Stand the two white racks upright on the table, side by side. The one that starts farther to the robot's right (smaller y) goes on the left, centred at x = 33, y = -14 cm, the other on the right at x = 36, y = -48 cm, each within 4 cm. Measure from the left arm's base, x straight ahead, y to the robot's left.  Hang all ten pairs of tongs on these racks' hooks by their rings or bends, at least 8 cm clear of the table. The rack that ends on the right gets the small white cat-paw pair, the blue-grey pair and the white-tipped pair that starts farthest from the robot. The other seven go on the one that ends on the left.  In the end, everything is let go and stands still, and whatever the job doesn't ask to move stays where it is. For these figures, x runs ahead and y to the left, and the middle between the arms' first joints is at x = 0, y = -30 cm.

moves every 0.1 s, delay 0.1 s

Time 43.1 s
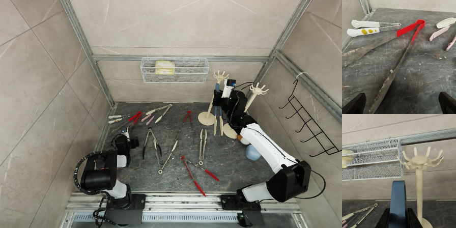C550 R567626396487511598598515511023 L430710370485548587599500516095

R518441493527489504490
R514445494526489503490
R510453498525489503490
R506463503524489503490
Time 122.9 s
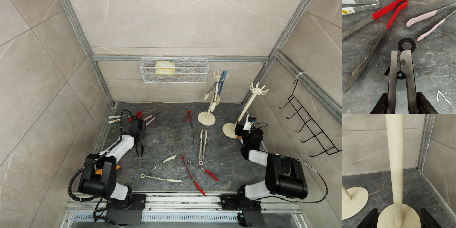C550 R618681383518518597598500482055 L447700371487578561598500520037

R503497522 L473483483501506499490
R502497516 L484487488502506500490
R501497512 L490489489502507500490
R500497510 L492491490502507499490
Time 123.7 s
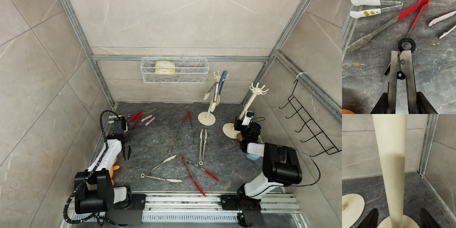C550 R620681392517518597598500482055 L432694364487579560598501520037

R500499506 L497492496504505499490
R499499505 L498492496504504500490
R499499506 L497491496504504500490
R499499505 L498492496504504500490
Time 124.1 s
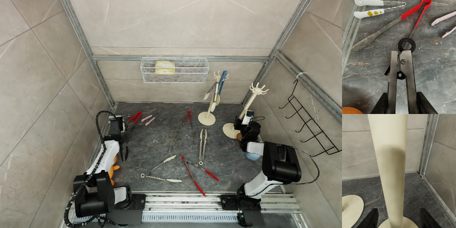C550 R620682393517518597598500482055 L429693363487579560598501519037

R500498504 L500492498504504499490
R500499503 L502493499504504499490
R499499502 L504494500504504499490
R499499502 L504494500504504499490
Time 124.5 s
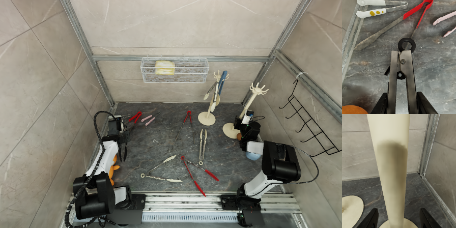C550 R620682394517517597598500482055 L428693362487579560598501519037

L504493501504503499490
L504493501504503499490
L503494501504503500490
L502496501503502500490
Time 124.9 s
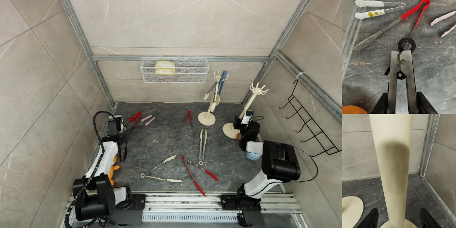C550 R620682394518517597598500482055 L428692361489578561598500517037

L501498502
L500498503
L499498503
L499499502
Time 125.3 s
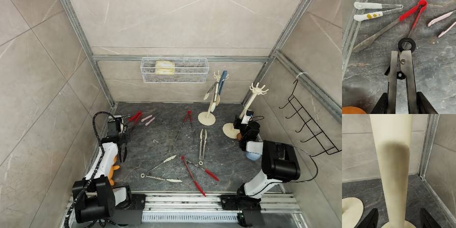C550 R620681395518516597598499482055 L429691361490578562599500516037

hold
hold
R500501500499500500460
R500501500499500500460
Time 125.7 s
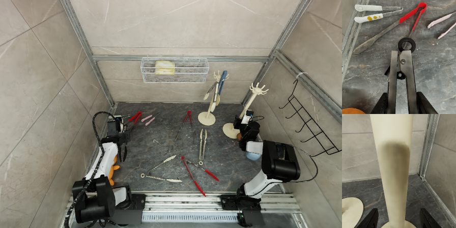C550 R620681395518516597598499482046 L429691362490577563599500516037

R500501500499500500463
R501501499499500500483
R501501499499500500483
R501501499499500500483
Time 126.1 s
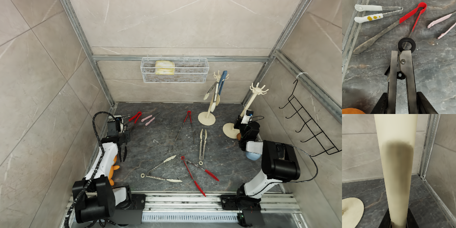C550 R620681395518516597598500482017 L429691362490577563599500516037

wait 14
R498501501
R496501502
R492500505
R488499508
R484498510
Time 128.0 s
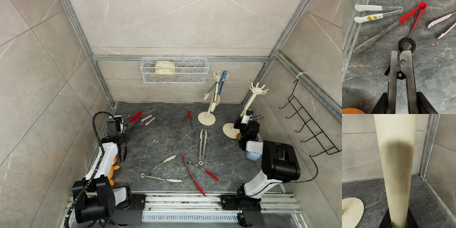C550 R619681395519516597598499481018 L429691362490577563599500516037

R482498512
R481496512
R481493512
R484486511502497501490
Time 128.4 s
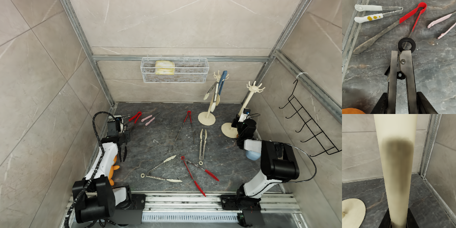C550 R616680397521518596598498479018 L429691362490577563599500516037

R487479510503497501490
R489469508504497501490
R490458506505497501490
R491447505506497501490
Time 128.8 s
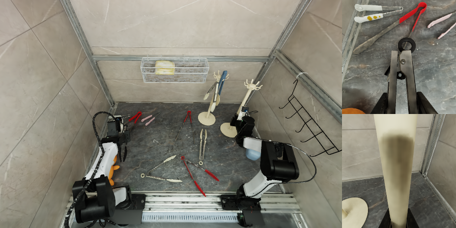C550 R614680398520523595598498480018 L429691362490577563599500516037

R493436506509498500490
R495438507512498499490
R495439509516499499490
R496440510519499499490
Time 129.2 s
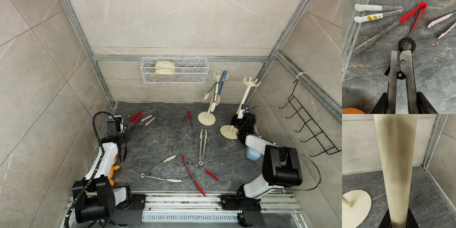C550 R613679397519534592598498481018 L429691362490577563599500516037

R497440511520499498490
R497440511521499498490
R497440511521499498490
R497440511521499498490
